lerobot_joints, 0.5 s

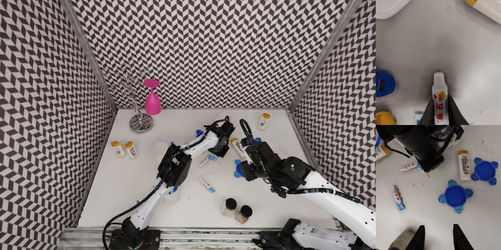R joints 43 65 62 -55 15 15, 236 -145 200, 54 16 -83, 37 -93 6, 33. L joints -43 144 127 -58 -2 -6, 404 -65 14, 20 -15 -97, -59 -80 0, 17. Camera -112 75 887, 63 2 -78, 1 -100 -2
{"right_j1.pos": 42.7, "right_j2.pos": 64.9, "right_j3.pos": 61.9, "right_j4.pos": -55.0, "right_j5.pos": 14.6, "right_j6.pos": 15.4, "right_grip.pos": 35, "left_j1.pos": -43.4, "left_j2.pos": 144.4, "left_j3.pos": 127.1, "left_j4.pos": -57.8, "left_j5.pos": -2.2, "left_j6.pos": -6.3, "left_grip.pos": 18}

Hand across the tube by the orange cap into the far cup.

{"right_j1.pos": 43.6, "right_j2.pos": 64.7, "right_j3.pos": 61.0, "right_j4.pos": -50.0, "right_j5.pos": 17.8, "right_j6.pos": 18.3, "right_grip.pos": 36, "left_j1.pos": -42.4, "left_j2.pos": 138.6, "left_j3.pos": 131.8, "left_j4.pos": -66.2, "left_j5.pos": 3.5, "left_j6.pos": -16.5, "left_grip.pos": 14}
